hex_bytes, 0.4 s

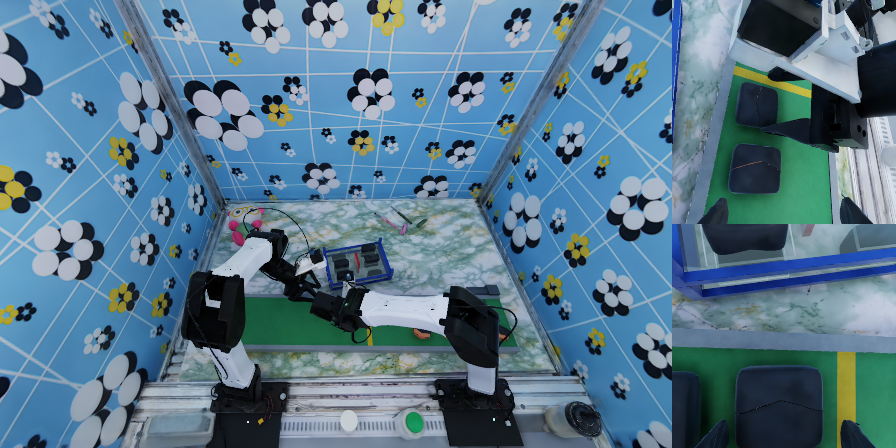R 46 824 335, 10 86 49, 99 -13 1, 64. L -66 751 357, 76 59 -26, 4 -45 -89, 65. Camera 893, -1 77 63, 100 1 0

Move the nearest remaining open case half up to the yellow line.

8BEA2B72E89073773A50680080080080080080049A
